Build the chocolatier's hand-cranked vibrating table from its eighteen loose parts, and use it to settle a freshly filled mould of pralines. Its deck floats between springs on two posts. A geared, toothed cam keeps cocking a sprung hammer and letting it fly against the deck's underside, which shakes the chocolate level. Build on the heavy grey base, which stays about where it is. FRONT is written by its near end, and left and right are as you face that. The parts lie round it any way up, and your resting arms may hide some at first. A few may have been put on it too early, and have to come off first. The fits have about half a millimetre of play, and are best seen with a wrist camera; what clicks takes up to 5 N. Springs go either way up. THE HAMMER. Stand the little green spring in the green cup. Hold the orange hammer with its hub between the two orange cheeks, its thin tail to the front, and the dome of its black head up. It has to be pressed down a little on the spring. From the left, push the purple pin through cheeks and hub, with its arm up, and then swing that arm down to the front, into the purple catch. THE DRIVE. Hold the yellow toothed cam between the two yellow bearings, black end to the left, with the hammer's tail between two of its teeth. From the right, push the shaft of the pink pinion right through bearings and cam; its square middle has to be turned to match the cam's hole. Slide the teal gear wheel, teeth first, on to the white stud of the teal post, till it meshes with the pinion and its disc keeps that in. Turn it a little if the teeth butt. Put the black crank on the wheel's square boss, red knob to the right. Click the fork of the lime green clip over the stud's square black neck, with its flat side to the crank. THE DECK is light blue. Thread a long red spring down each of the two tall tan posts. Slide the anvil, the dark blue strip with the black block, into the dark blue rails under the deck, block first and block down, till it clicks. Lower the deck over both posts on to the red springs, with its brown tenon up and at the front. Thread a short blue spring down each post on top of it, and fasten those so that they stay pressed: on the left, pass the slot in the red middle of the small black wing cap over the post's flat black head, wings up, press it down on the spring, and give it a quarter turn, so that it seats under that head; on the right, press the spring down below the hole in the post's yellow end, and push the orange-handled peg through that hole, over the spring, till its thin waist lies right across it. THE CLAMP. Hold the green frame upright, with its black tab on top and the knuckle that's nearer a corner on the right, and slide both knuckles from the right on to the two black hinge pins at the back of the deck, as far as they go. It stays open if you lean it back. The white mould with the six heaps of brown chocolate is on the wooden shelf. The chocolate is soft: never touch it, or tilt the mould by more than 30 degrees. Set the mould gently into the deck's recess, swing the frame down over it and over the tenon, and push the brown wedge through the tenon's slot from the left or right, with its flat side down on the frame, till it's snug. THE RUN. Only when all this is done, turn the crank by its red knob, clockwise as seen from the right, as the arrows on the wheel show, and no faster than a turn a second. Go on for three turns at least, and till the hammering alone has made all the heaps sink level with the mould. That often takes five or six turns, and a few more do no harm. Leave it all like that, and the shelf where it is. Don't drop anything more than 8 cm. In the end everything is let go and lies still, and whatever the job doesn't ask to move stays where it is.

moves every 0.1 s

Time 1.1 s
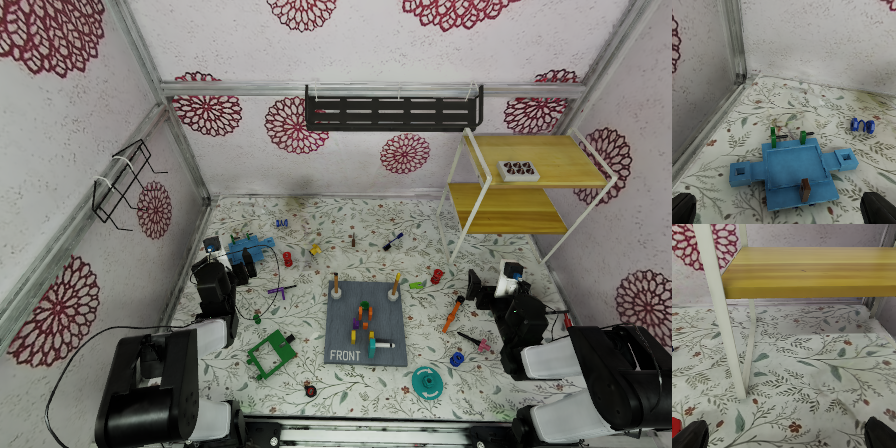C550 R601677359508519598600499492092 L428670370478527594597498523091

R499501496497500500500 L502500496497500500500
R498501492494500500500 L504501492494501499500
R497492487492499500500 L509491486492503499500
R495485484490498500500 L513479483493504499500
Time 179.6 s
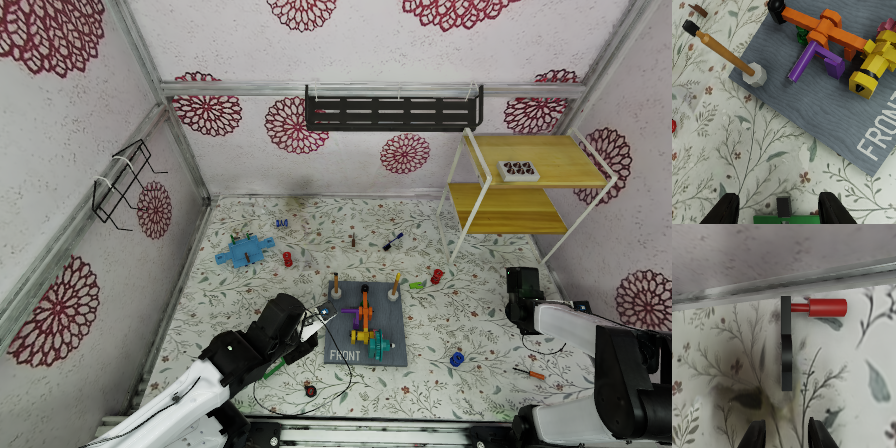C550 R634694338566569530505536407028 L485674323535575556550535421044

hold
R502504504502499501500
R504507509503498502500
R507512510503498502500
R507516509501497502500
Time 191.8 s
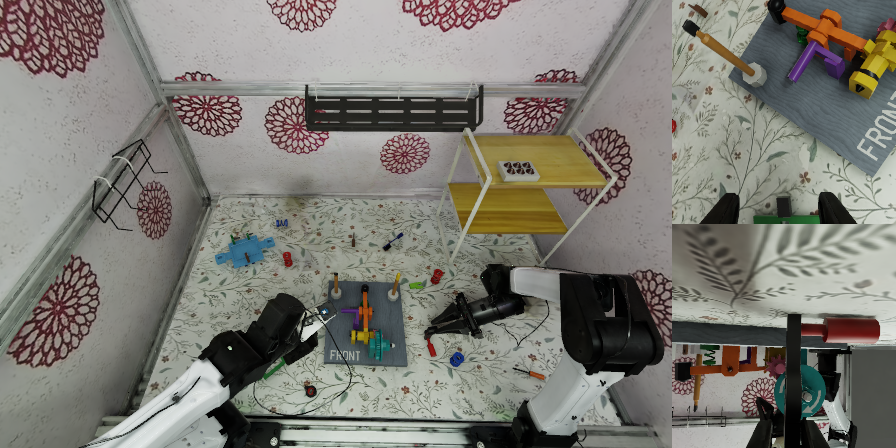C550 R562690327414549488516504401020 L485674323535575556550535421044

R499497497497500501500
R499497497497500501500
R499497497
R499497499
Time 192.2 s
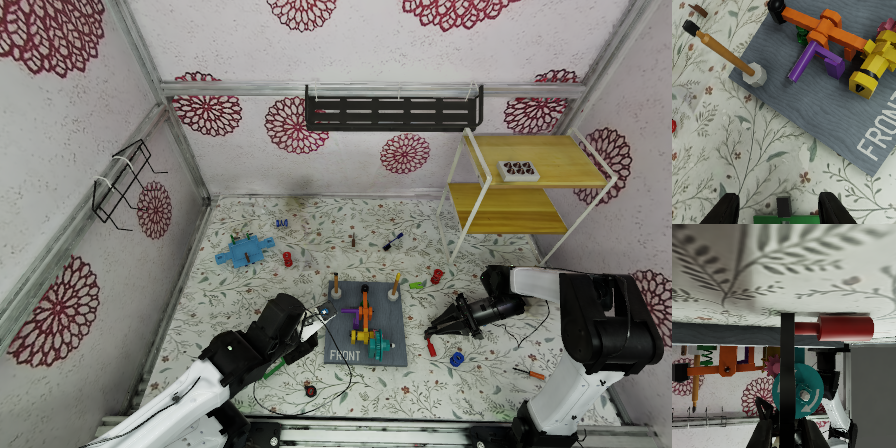C550 R562690326414549487516502401020 L485674323535575556550535421044

R499497500
R499498501
R499498502
R499498502
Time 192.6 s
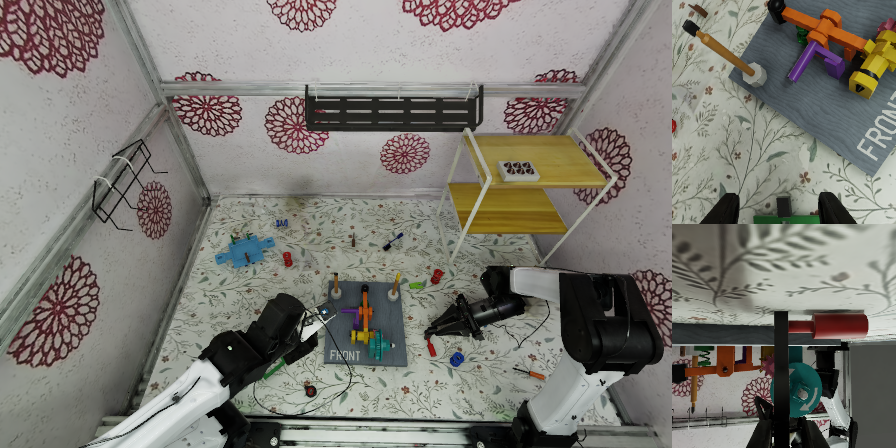C550 R562690326414549486516501401020 L485674323535575556550535421044

R499498502
R499498502
R499499502
hold
hold
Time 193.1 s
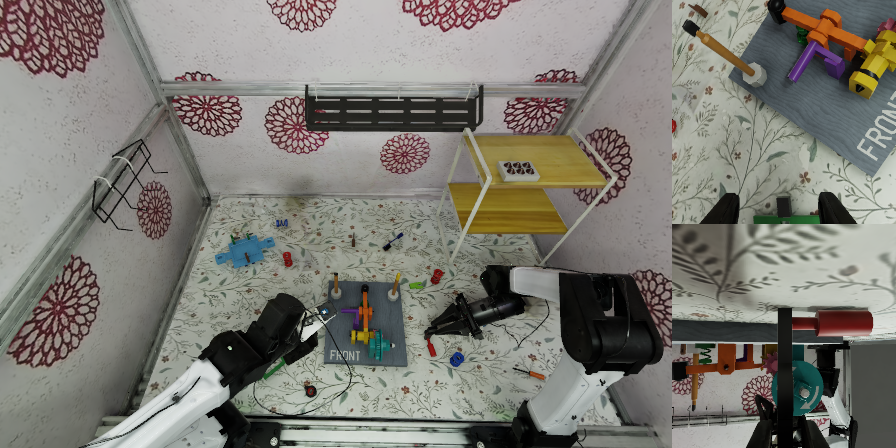C550 R561689326413548486516501401020 L485674323535575556550535421044

hold
R507496499498501499500
R514492497496501499500
R519488497497499497500
R523488497500497496500
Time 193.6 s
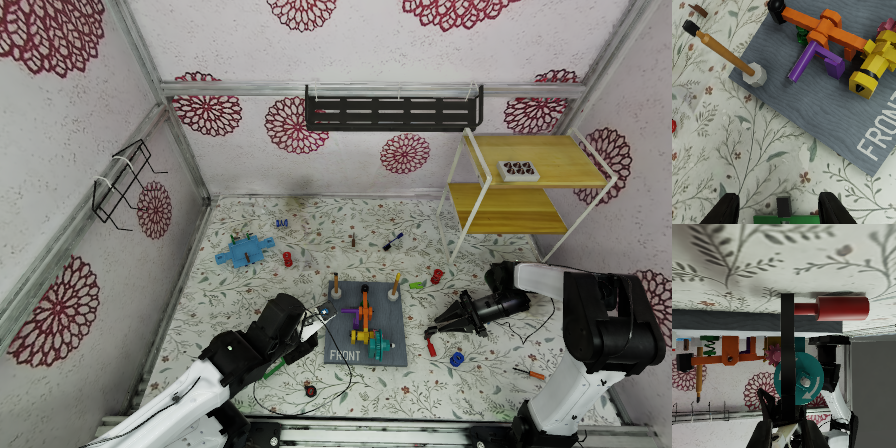C550 R563687327413547486516501401020 L485674323535575556550535421044

R518491495504492493500
R513494492508488490500
R508495491511484488500
R506494492514482486500
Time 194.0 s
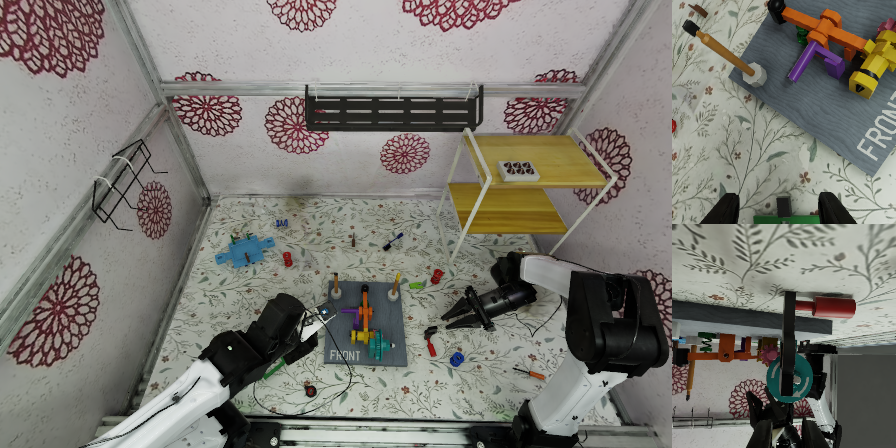C550 R567684328418555483525507404020 L485674323535575556550535421044

R504491492517480486530
R504491493518481485530
R505493494518481485515
R505494496518481485500
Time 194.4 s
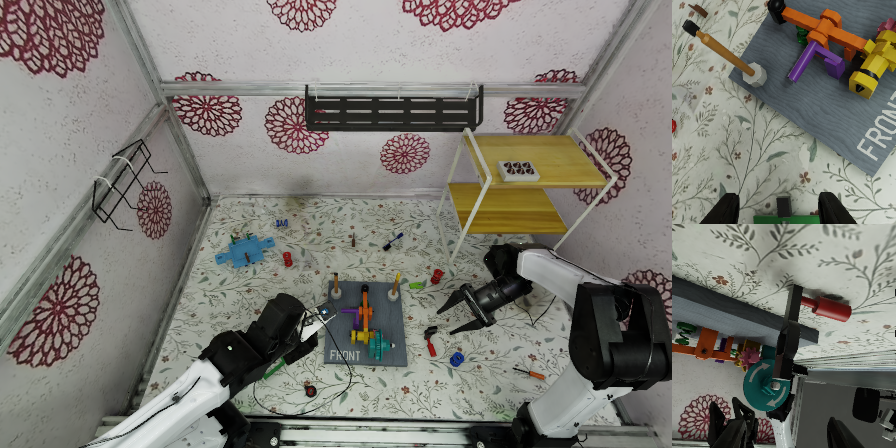C550 R566681326429567478545519413050 L485674323535575556550535421044

R505496498519481485500
R505497499519482484500
R506499500520482484500
R506500503521482485500
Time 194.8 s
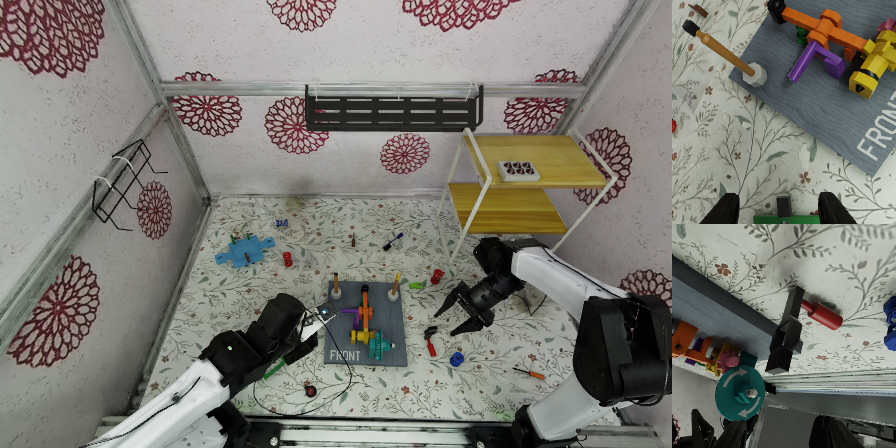C550 R565680325442578477563525426050 L485674323535575556550535421044

R507501506522482485500
R506501508523482485500
R505501509524482485500
R505500510524482485500
